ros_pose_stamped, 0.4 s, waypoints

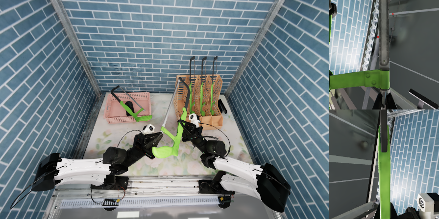R 187 -53 381, 36 72 59, 13 59 -80, 8. L 93 36 425, 30 -70 65, 19 71 67, 6. Camera -148 34 882, 63 -2 -78, 3 -100 5
right_pose: {position: {x: 0.1870, y: -0.0528, z: 0.3810}, orientation: {x: -0.431, y: 0.136, z: -0.140, w: 0.881}}
right_gripper: {position: 0.0079}
left_pose: {position: {x: 0.0935, y: 0.0361, z: 0.4254}, orientation: {x: 0.376, y: 0.180, z: -0.033, w: 0.908}}
left_gripper: {position: 0.0059}

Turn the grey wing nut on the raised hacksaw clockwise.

right_pose: {position: {x: 0.1846, y: -0.0584, z: 0.3962}, orientation: {x: -0.541, y: 0.145, z: -0.135, w: 0.818}}
right_gripper: {position: 0.0000}
left_pose: {position: {x: 0.0918, y: 0.0343, z: 0.4242}, orientation: {x: 0.489, y: 0.155, z: -0.004, w: 0.859}}
left_gripper: {position: 0.0000}
